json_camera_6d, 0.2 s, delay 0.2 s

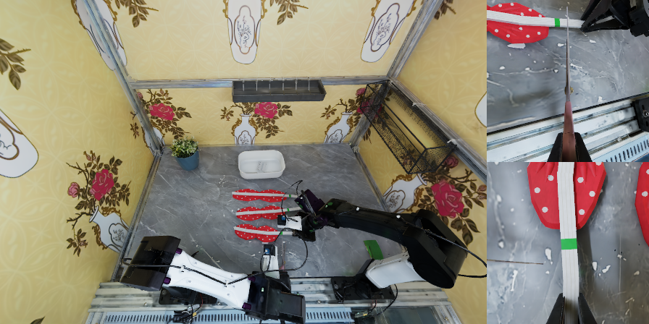R 209 289 815, -33 58 74, 13 -75 65, 11. L 117 369 662, 39 8 92, 92 -14 -38, 9. Camera 851, -2 -66 -75
{"right": {"position": [0.209, 0.289, 0.815], "rotation": [-0.935, -0.310, -0.171, 0.131, -0.751, 0.647], "gripper": 0.011}, "left": {"position": [0.117, 0.369, 0.662], "rotation": [-0.101, -0.987, 0.125, 0.916, -0.141, -0.376], "gripper": 0.009}}

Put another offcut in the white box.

{"right": {"position": [0.220, 0.290, 0.813], "rotation": [-0.957, -0.282, -0.068, 0.174, -0.745, 0.644], "gripper": 0.000}, "left": {"position": [0.115, 0.377, 0.671], "rotation": [-0.075, -0.987, 0.142, 0.920, -0.123, -0.372], "gripper": 0.000}}
